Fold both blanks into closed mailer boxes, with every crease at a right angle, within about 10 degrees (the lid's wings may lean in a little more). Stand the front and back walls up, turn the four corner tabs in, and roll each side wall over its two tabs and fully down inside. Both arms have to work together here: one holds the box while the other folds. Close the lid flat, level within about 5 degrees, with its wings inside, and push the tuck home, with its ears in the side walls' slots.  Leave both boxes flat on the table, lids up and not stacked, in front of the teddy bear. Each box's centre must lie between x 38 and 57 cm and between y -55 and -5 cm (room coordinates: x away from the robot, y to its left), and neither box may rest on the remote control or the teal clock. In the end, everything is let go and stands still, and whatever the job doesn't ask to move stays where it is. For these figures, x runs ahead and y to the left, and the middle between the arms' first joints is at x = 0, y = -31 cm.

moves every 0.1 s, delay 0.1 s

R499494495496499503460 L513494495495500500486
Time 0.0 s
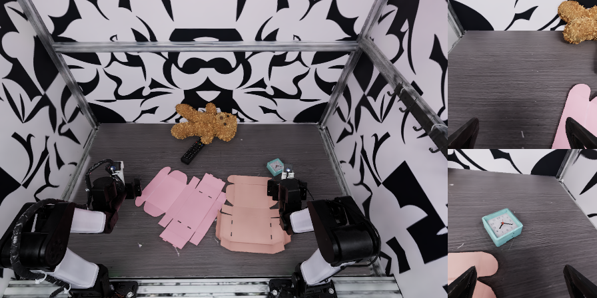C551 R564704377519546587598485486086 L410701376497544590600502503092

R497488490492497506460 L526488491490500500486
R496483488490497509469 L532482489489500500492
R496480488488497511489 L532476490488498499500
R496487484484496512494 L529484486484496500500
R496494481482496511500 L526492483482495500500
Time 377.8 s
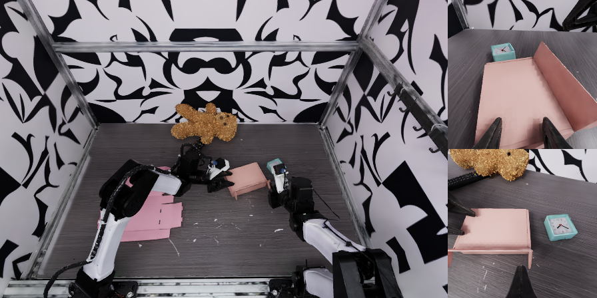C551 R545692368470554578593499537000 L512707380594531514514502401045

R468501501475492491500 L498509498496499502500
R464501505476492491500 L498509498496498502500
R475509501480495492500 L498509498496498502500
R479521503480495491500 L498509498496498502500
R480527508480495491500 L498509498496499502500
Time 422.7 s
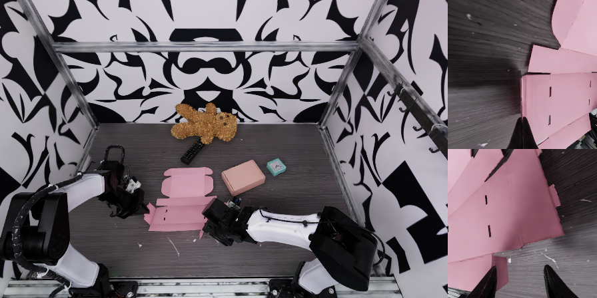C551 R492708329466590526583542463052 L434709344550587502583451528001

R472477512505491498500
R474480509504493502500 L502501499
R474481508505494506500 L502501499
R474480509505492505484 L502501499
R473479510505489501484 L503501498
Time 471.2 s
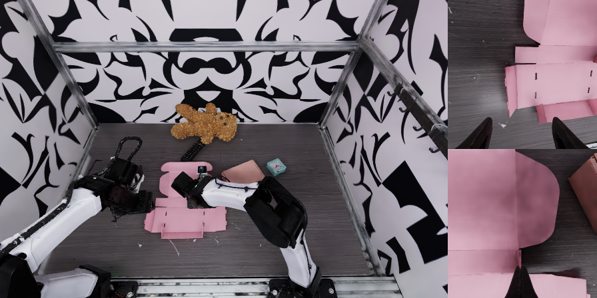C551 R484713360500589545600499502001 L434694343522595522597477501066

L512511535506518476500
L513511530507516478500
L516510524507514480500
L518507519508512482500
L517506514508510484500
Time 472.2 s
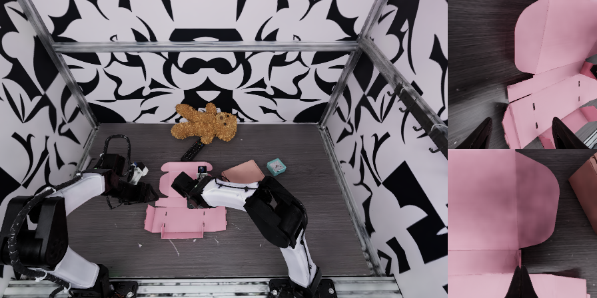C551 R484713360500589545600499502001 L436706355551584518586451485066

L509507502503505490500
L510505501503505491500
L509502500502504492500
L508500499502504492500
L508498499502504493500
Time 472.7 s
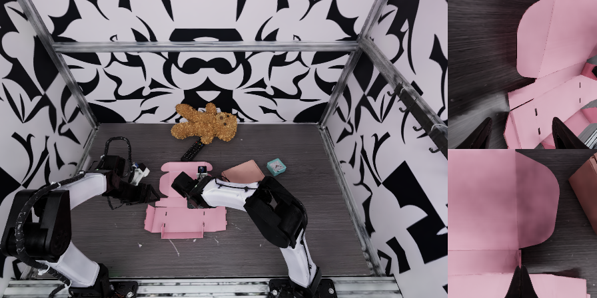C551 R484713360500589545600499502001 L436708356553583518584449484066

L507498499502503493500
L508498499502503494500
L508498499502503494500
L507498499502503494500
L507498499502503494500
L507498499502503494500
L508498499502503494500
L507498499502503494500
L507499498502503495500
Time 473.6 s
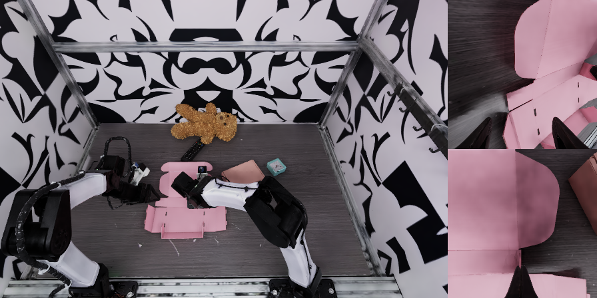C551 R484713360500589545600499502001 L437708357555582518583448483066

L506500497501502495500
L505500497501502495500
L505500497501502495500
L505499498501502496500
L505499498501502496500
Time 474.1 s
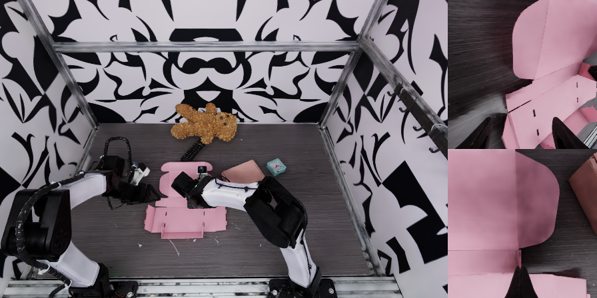C551 R484713360500589545600499502001 L437708356556581519583447482066

L505499497501502496500
L505499497501502496500
L505499497501502496500
L505499497501502496500
L505499497501502496500
L504499498501502496500
L503498500501501497500
L502499501
hold
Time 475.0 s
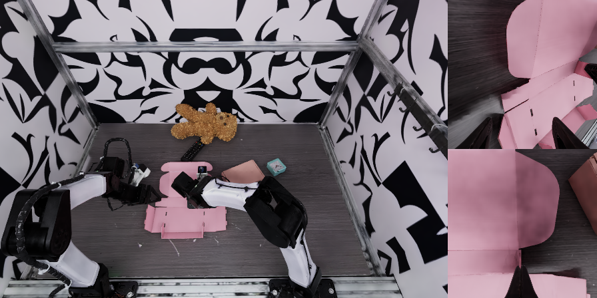C551 R484713360500589545600499502001 L438708356558579518581445481066

hold
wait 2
L501504502498501500500
L502508504497502501500
L502510507496503501500
L502508512497503501500
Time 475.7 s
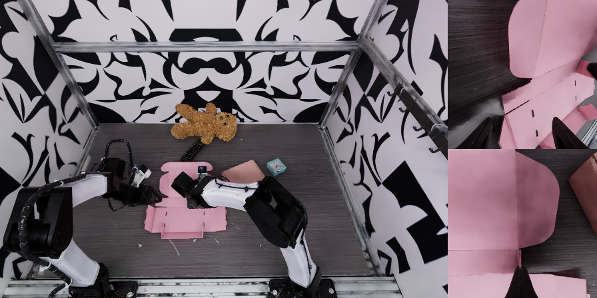C551 R484713360500589545600499502001 L438711356559580515581444482066

L502505514499503501500
L503506512498503501500
L502503508499503501500
L502500506
L502498503
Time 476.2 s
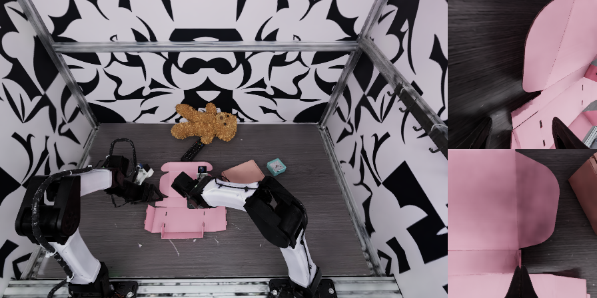C551 R484713360500589545600499502001 L438714359559580512581444482066

L502498502
L509498502
L516498502
L521498502
L521498504
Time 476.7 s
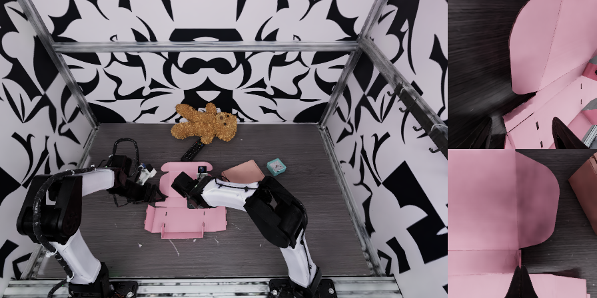C551 R484713360500589545600499502001 L442714358559580510580443479066

L513499505500497501500
L505499506500496502500
L504500504500495505490
L508500502500495509490
L512498500500495511494
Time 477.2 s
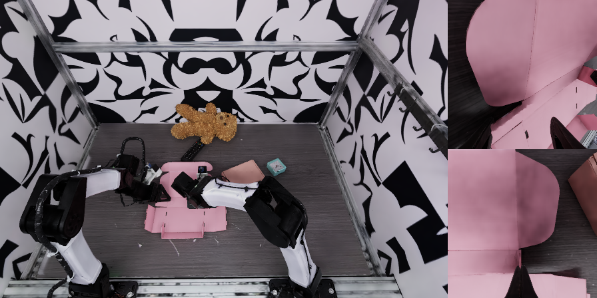C551 R485713360501589545600498502001 L446715359555583510583447481057

L516495499501495511500
R496500501 L512494500501495507500
R495500502500499503499 L509493501501496504500
R493500502500499504499 L505490502502495505480
R493500501500499504499 L499489504503494510480
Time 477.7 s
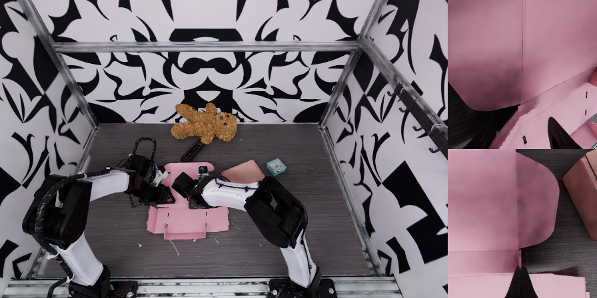C551 R486713359503589545600496502001 L450715357549587509587453483048

R493500501500499504499 L496487504503492514489
R493500501501500504499 L494486505503492516500
R493500501501500503499 L493486506503490517500
R493500501501500503499 L491485507504490518500
R494500502500500503499 L488488506504491515495
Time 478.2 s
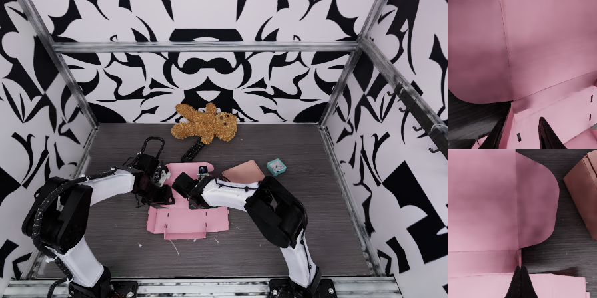C551 R485713359502589545600496502001 L451714356533594511594469487036

R495500502501500503499 L485489507504492512495
R495500502501500503499 L482491508503493509500
R494500502501500503499 L483491509504494507500
R495500502501500503499 L488490509504495506500
R495500502501500503499 L490489509504495504500
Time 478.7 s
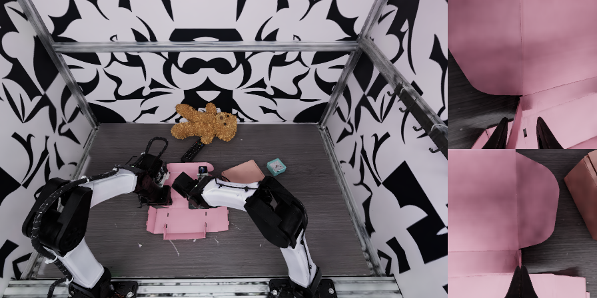C551 R485713359502589545600496503001 L448714356526596512596475489033

R495500502 L492489509504496504500
R495500502 L493489509504496503500
R496500502 L493489509504496503500
R497500502 L494489509504496503500
L494489509504496503500
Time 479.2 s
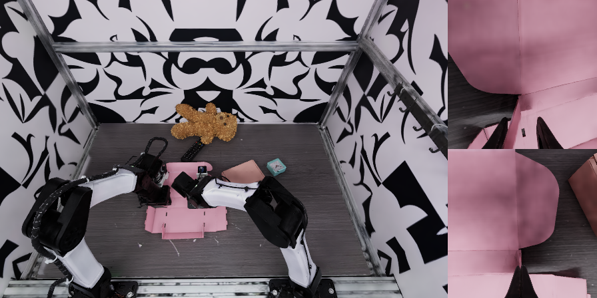C551 R484713360499589545600499503001 L448714356525596511597476490033

L494489509504496503500
L494489509505496503500
R502500500 L494489509504496503500
L495489508504497502500
L496490507504497501500
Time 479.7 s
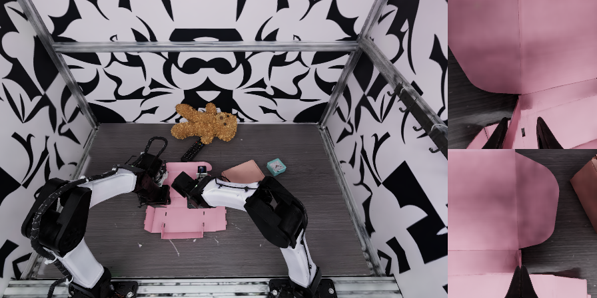C551 R484713360499589545600500503001 L448714356524596513597477490033

L496492506503497501500
R502500500 L496492506503497501500
L496493506503497501500
L496492506503497501500
L496493506503497501500
L496493505503497501500
L496493505503498501500
L496492506503498501500
L496493505503498501500
L497493505503498501500
L497493505503498501500
L497493505503498501500
L497493505503498501500
L497492505503498501490
L497493505503498501490
L497495504502499501494
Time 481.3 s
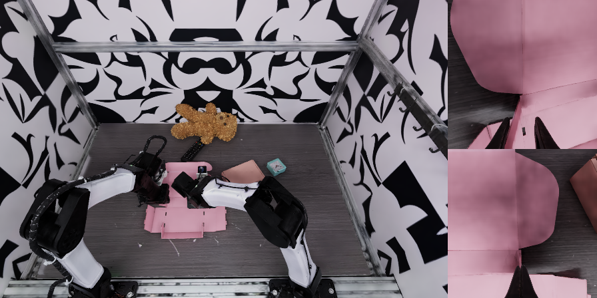C551 R484713360499589545600500503001 L447712357524596515597478491024

L497497503
L497497503501499501477
L498497503501499501478
L498497503501499501493
L499498502
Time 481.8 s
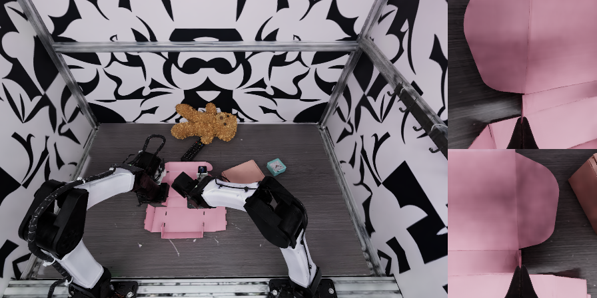C551 R484713360499589546600500502001 L447712357523596515597477493001

L499498501
L499498502
L499498502
L499498502
L499498501
L499498501
R500500500499499500527 L499498501
R500500499499499500527 L499498501
R499500500499500500519 L499498501
R496498501 L500498501
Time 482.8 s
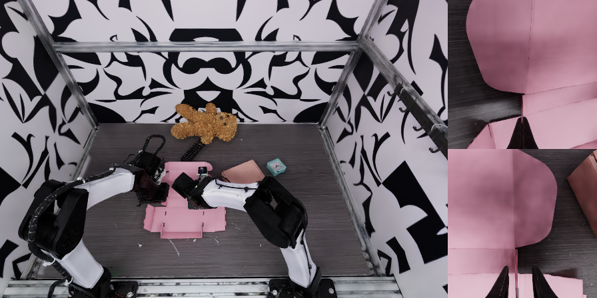C551 R485713359501590545600497503027 L446712358522596516597478492001

R495497502 L500498501
R494497502 L501498501
R494497503501501503500
R494497504501501503500
R494497504501501503500
R494483496501501503500
R493470489501500503500
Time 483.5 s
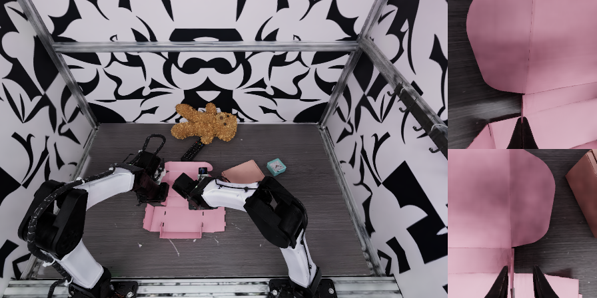C551 R486713358503590543600495503028 L446712358522596516597479492001

R494470491502501504500
R491460489503501505500
R491456487503502505500
R492464491502503505500
R491473496502503505500
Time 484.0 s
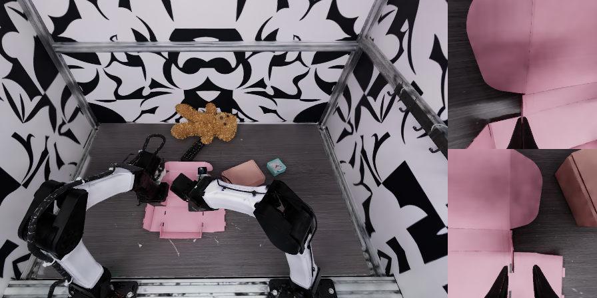C551 R486704353502590544600495505028 L446712358522596516597479492001

R493483501502503505500
R500483499503503512472
R505477495505504520472
R510471492506504527490 L501500501500498505500
R506467494507505532500 L502500501500496509500
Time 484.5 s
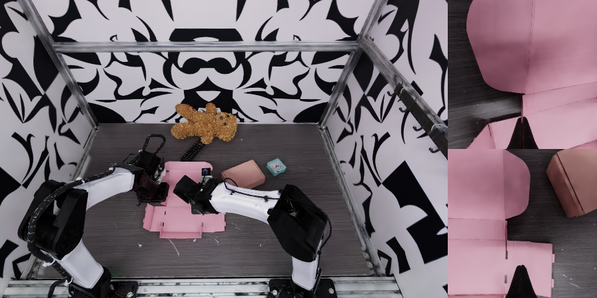C551 R492700348497589546600502504000 L446711358522596516598479492001

R502468499507505535500 L502500500500495513500
R500471498507504535500 L501504497498493515500
R499470498507503535500 L498508495497491517500
R498468498507503536500 L495512494496490519500
R490471502506502529500 L492513491501491515500
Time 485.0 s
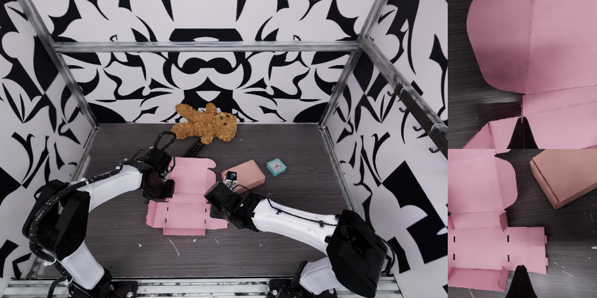C551 R502692343470579553594535499000 L450708360506598521600495496001

R484476505504501521500 L490512489506493510500
R479482508502499515500 L489511488511495507500
R482487507501499511500 L490507489515496504500
R484488507501500510500 L494503495519497502500
R486489507501500509500 L496502499521497501500
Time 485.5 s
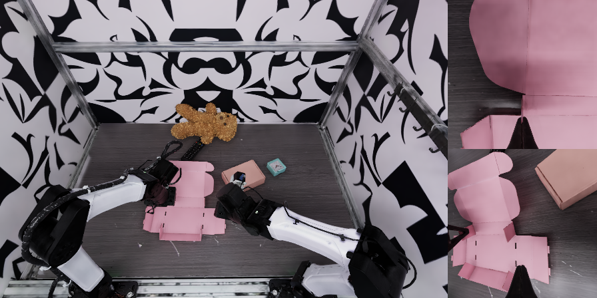C551 R501689343464576554590543500000 L448709355499594533600501498001

R486489507501500509500 L497503499521497502500
R486489507501500509500 L497503500521496502500
R474493515503501510500 L497503501520496501500
R463497523504501511500 L496502502519496501500
R455499529504502511500 L496501502517496500500
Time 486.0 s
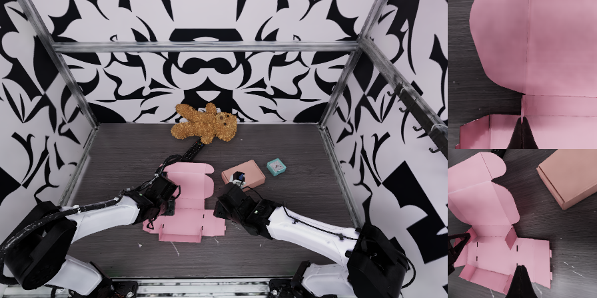C551 R499692345464576554590543499000 L448710353499584554600502498001

R449493533506503513500 L496500503512497501500
R444484537509503516500 L496500504508497501500
R445482535510503516500 L496501504505497501500
R455482527508502514500 L495503502504497501500
R461482524507502513500 L495504500502498501500
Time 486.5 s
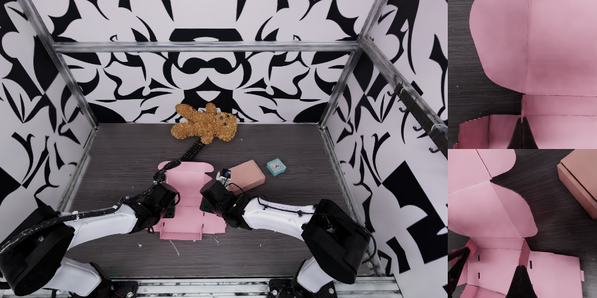C551 R487698353464574556589545498000 L449709354498579561600502500001

R463482522507502513500 L495505499502498501500
R464484522506502512500 L495506498
R466486519506501512500 L495506498
R469484517505501511500 L495506498
R471483516505501511500 L495506498
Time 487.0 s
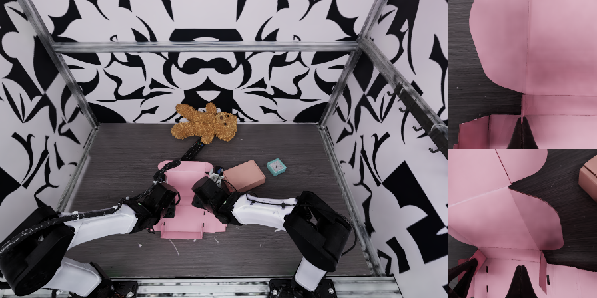C551 R481699358462571559588548498000 L449709354499579562600502500001

R471483515505501511500 L495506498
R472484514505501511500 L495505498
R473486514504500510500 L496504498
R474485513504500510500 L498503499
R476484512504500510500 L498502499
